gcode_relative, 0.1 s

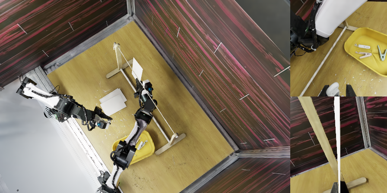R 479 97 245, 19 98 4, 94 -17 -30, 1. L 223 -10 285, 58 -58 -56, -81 -49 -33, 20. Camera 261 -276 1675, 13 19 -97, 82 -58 0

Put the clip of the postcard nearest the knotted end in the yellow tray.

T1 G91 G1 X0.1 Y-1.9 Z0.1 A-0.2 B0.9 C0.0 S0.0
T2 G91 G1 X-3.0 Y-5.4 Z-7.5 A0.4 B0.8 C-0.3 S8.4
